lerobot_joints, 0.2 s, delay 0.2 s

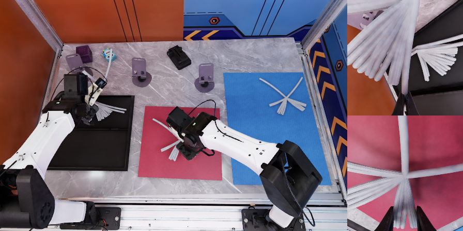R joints 48 109 75 -54 0 6, 233 -35 52, 3 6 -100, 68 -73 -3, 31. L joints 0 90 61 -32 -20 40, 377 358 124, 47 34 -82, -44 -71 -54, 4. Camera 18 4 863, 40 3 -92, 1 -100 -2
{"right_j1.pos": 48.4, "right_j2.pos": 108.7, "right_j3.pos": 75.2, "right_j4.pos": -53.5, "right_j5.pos": -0.3, "right_j6.pos": 6.4, "right_grip.pos": 33, "left_j1.pos": -0.3, "left_j2.pos": 90.0, "left_j3.pos": 61.0, "left_j4.pos": -31.8, "left_j5.pos": -20.5, "left_j6.pos": 40.1, "left_grip.pos": 4}

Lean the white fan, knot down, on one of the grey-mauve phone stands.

{"right_j1.pos": 48.6, "right_j2.pos": 109.2, "right_j3.pos": 75.3, "right_j4.pos": -51.9, "right_j5.pos": 1.3, "right_j6.pos": 7.6, "right_grip.pos": 0, "left_j1.pos": 9.2, "left_j2.pos": 92.3, "left_j3.pos": 63.3, "left_j4.pos": -18.4, "left_j5.pos": -12.6, "left_j6.pos": 59.4, "left_grip.pos": 0}
